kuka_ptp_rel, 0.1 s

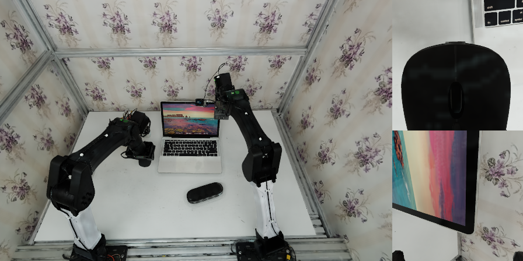R joints 15 131 137 -56 10 -76, 568 -176 224, 67 0 -74, 74 -4 67, 88. L joints -20 108 90 -64 4 -12, 358 160 109, 12 -12 -99, -14 -99 10, 56. Camera -130 -41 876, 64 -2 -77, -3 -100 1

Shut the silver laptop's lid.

R: PTP_REL {A1 -0.04, A2 -0.16, A3 -0.48, A4 0.37, A5 -0.27, A6 -0.14}
R: GRIP(88.7)
L: PTP_REL {A1 0.14, A2 1.37, A3 1.59, A4 -0.96, A5 -0.42, A6 -0.45}
L: GRIP(45.3)
